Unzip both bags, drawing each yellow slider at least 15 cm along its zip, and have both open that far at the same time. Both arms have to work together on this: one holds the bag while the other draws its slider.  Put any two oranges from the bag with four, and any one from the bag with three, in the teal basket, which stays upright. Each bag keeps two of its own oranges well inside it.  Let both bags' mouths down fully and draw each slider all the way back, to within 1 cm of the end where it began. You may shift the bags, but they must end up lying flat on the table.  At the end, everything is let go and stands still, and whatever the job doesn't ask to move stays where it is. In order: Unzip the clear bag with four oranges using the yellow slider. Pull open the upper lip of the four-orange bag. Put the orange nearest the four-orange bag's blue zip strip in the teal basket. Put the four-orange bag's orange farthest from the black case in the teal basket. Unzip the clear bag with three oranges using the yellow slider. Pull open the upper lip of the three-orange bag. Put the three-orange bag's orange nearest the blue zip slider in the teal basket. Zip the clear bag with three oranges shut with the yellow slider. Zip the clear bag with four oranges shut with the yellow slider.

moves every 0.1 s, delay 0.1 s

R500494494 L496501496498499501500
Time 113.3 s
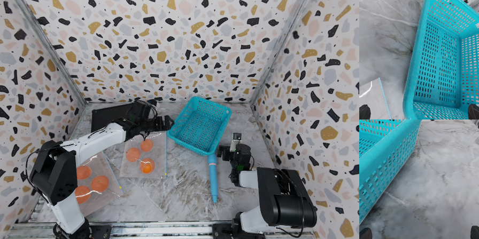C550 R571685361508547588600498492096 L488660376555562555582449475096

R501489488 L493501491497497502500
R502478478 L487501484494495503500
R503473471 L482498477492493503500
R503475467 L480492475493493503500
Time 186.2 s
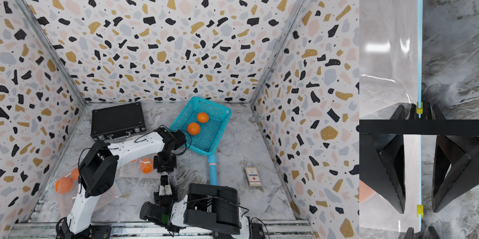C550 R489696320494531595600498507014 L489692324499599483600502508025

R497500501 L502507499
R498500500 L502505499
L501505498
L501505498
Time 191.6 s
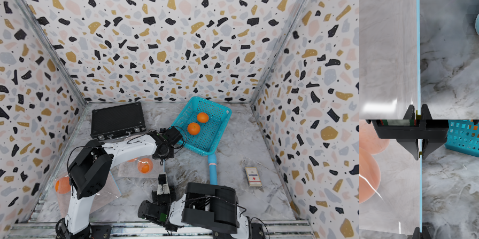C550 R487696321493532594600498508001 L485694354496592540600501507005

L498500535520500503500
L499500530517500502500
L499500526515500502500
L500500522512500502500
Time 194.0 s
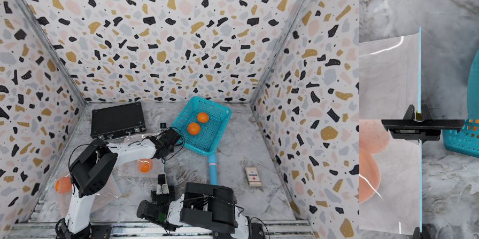C550 R486696321494531595600498507001 L484693367493577564600502507005

L500503499
L500503499498500499514
L500503498498501499514
L499502496497501500510
R502500501 L501502490496502501500
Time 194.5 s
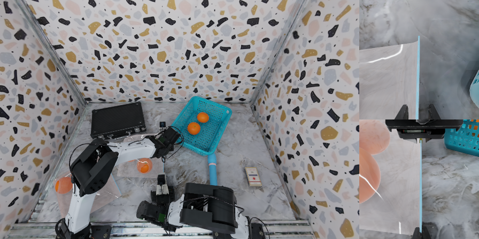C550 R486696321493531595600498508001 L484693370494575566600500509019

R503500501 L502503488495502502500
R503500501 L501503489495502502500
R503500501 L499497490496501502500
R503500501 L499492491497501501500
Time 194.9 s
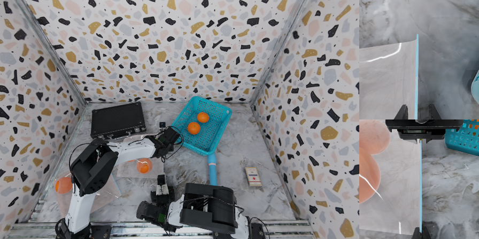C550 R486696320493531595600498508001 L484694368494577563600501508019

R502500501 L500485487493500501500
L500479482490500500500
L502478473484499498500
L503479469482499497500
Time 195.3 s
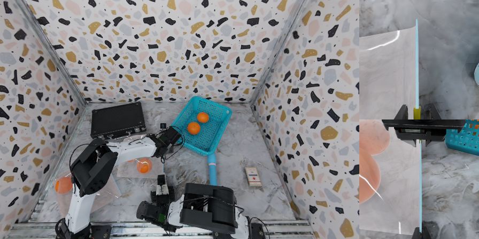C550 R486696320493531595600499508001 L484694364493583555600504506019

L503482473485499496500
L501486474486499497500
L501488476487498497500
L502487480489498497500
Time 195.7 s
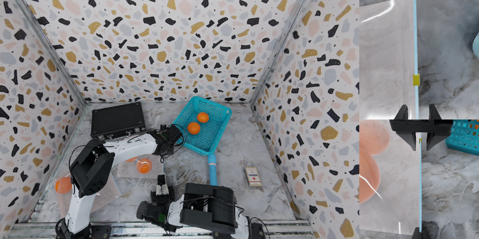C550 R486696320493531595600499508001 L484693356494591541600504506019

L503487485492498497500
L502492489495498498500
L502495491497498498500
L503497493498499498500
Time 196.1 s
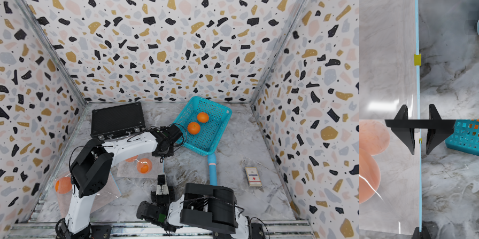C550 R486696320493531595600499508001 L484693352494594534600504506019

L503498495
L501500495
L500502496
L500501497
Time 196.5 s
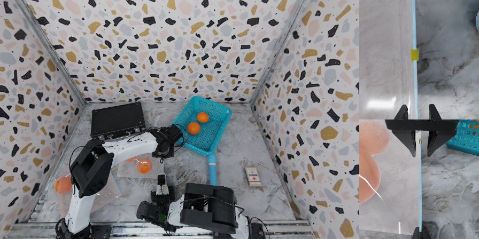C550 R486696320493531595600499508001 L484694351495594532600503506019

L502498498
L502497499501498498495
L502497499500498498495
L502497500500498498492
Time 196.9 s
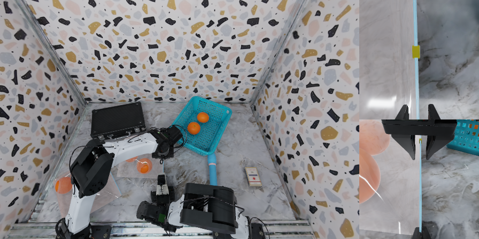C550 R486696320493531595600499508001 L484694351495595532600503506015

L501496500501498499494
L501496500501499499495
L501497500501499499495
L501497500501500500495
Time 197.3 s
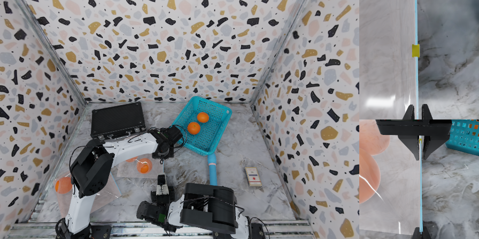C550 R486696320493531595600499508001 L485694351495595532600502507004

L501497500
L501496500
L501497500
L501497501
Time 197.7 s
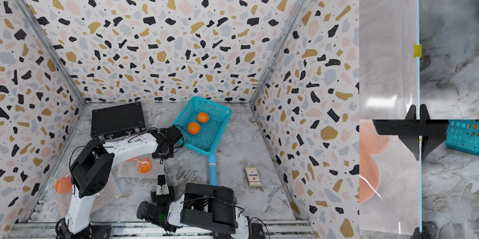C550 R486696320493531595600499508001 L484694351495595532600503507002

L501497500501500499506
L501497500
L501497501
L501498500
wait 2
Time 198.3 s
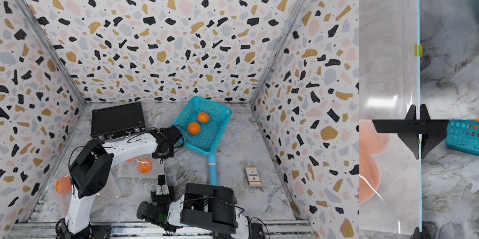C550 R486696320493531595600498507001 L484693351495594532600502507003

hold
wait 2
R500500500500500500513
R500500500500500500513
R499500500500500501509
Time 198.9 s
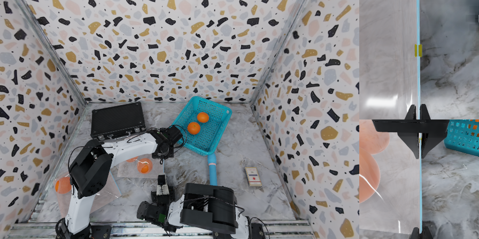C550 R487696320494532595600496508013 L485693351496594533600502507003

R497499500
R497498500500500503500 L498501501
R497498500500500503500 L498501501
R498496496500500503500 L498497501499500499500
R499494492500500503500 L498493500500500497500
R501490488499498502500 L499482499500500491500
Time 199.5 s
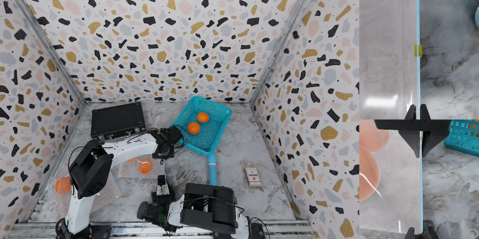C550 R487697320494532595600496508013 L485693350497594533600501507003

R501485485499496502500 L498473500501500486500
R500482491497490500500 L497463502501500481500
R499484498495485498500 L497458504502500478500
R495486504493481497537 L496458503501501476500
